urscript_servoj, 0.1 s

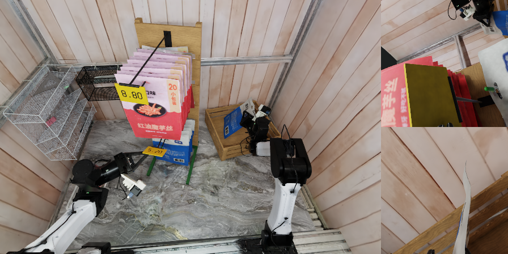R joints -6 121 64 53 -6 34, 580 -353 166, 100 -2 -8, -6 -82 -56, 22. L joints -5 65 28 48 61 106, 278 131 301, 39 -91 9, 44 10 -90, 2. Camera -94 -9 858, 66 -4 -75, -8 -100 -1
servoj([-0.1050, 2.1080, 1.1213, 0.9242, -0.0988, 0.5895]) # right
rq_move(194) # right
servoj([-0.0869, 1.1345, 0.4897, 0.8454, 1.0631, 1.8426]) # left
rq_move(249) # left

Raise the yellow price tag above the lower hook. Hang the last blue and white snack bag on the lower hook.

servoj([-0.1202, 2.0763, 1.1238, 0.9705, -0.0693, 0.5923]) # right
rq_move(197) # right
rq_move(250) # left
